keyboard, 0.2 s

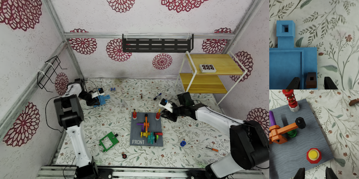R 181 726 406, -63 73 28, 42 1 91, 33. L -286 784 542, 45 87 19, 37 1 -93, 33. Camera 833, -1 76 65, 100 1 0

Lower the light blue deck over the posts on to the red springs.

R> x1 L> x1
